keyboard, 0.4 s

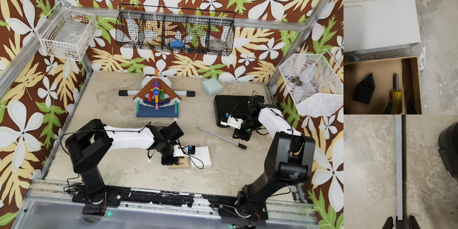R 328 802 442, -21 97 11, 46 -1 89, 19. L 46 842 324, 44 89 -11, -6 -10 -99, 18. Camera 876, 2 82 57, 100 -3 0

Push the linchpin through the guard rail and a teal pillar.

L> d4 f8 s1 x1
